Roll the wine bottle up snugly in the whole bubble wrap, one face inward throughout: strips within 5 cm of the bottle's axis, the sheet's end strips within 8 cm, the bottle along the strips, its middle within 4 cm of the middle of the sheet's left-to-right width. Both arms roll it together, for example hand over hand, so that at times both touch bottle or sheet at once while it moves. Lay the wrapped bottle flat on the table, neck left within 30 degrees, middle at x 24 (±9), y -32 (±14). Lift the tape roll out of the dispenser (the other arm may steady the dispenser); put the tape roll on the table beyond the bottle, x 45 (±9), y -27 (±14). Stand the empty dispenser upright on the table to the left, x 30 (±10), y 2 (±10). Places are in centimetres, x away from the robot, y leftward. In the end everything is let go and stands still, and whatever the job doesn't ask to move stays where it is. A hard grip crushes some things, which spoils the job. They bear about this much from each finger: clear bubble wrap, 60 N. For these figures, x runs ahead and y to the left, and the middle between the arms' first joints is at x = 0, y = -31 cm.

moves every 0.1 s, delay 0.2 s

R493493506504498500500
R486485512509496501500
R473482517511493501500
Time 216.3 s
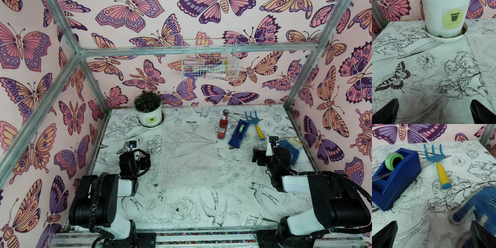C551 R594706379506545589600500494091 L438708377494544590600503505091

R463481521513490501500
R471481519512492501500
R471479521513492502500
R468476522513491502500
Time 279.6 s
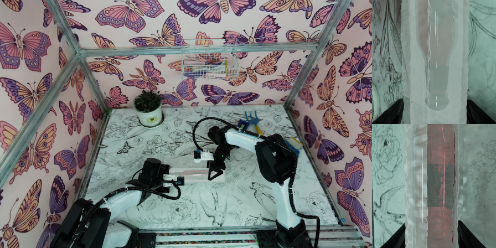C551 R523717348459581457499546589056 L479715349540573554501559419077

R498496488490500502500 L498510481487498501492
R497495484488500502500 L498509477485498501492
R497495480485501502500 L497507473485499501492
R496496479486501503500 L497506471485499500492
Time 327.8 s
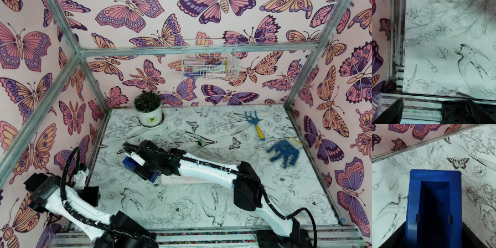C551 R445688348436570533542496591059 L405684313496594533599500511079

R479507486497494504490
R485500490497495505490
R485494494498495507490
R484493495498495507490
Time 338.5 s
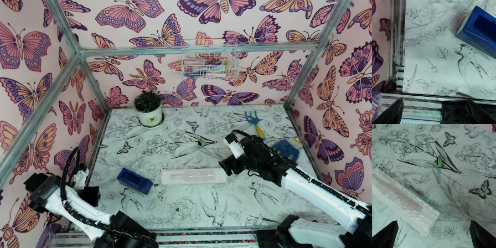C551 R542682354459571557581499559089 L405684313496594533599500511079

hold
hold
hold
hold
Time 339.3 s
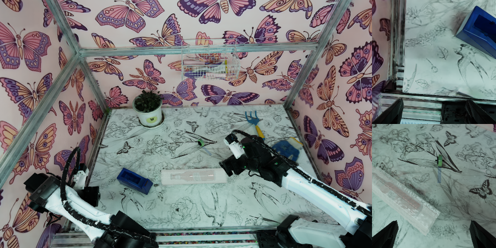C551 R542682354459571557580499559089 L405684313496594533599500511079

hold
hold
hold
hold
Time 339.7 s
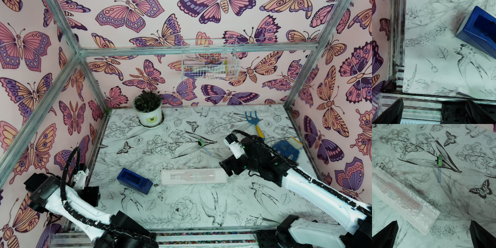C551 R542682354459571557580499559089 L405684313496594533599500511079

hold
hold
hold
hold
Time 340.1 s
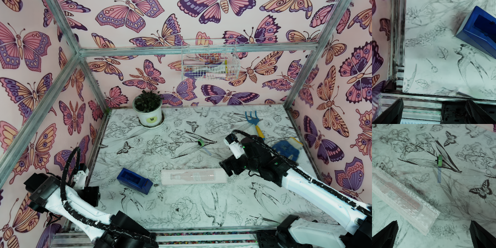C551 R542682354459571557580499559089 L405684313496594533599500511079

done
